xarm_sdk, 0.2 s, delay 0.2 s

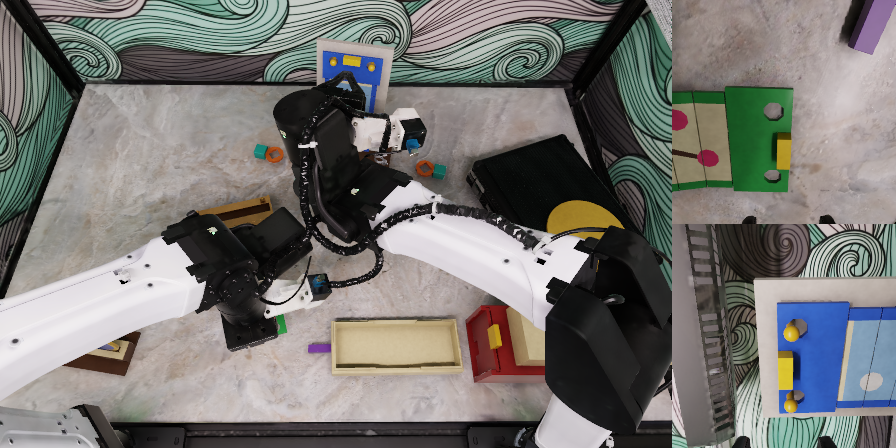R 453 -25 280, 97 -19 -14, -14 2 -99, 30. L 174 107 86, 0 -1 -100, -95 -30 0, 30. Camera 11 -5 708, 47 -1 -88, 0 -100 1
right.set_servo_cartesian([452.7, -25.3, 279.8, -98.0, -0.2, -100.8])
right.set_gripper_position(268)
left.set_servo_cartesian([174.0, 106.6, 85.7, 179.9, -0.3, -72.5])
left.set_gripper_position(265)

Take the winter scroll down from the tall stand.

right.set_servo_cartesian([491.2, -27.3, 273.3, -97.2, -0.3, -100.4])
right.set_gripper_position(265)
left.set_gripper_position(263)
